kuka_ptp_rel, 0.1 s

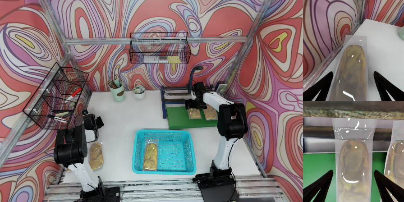R joints -1 110 82 -40 1 4, 447 -317 85, 38 -4 -92, -10 -99 0, 92. L joints 7 106 43 29 -13 -8, 441 399 49, 76 33 -57, 39 -92 0, 92. Camera -142 52 880, 65 -8 -75, -13 -99 -1

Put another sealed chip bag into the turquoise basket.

R: PTP_REL {A1 -0.01, A2 0.25, A3 -0.37, A4 0.61, A5 -0.01, A6 -0.01}
R: GRIP(92.2)
